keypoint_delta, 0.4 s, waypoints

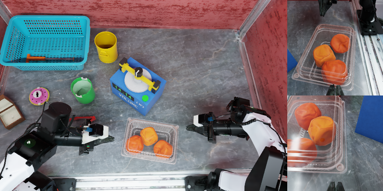R 217 750 193, -85 51 10, 11 -2 99, 0. L -71 680 134, 90 43 3, 3 0 -100, 0. Camera 851, 5 92 39, 100 -6 0

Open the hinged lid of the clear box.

R500512497499500510501500510 L504517524501497484503495500
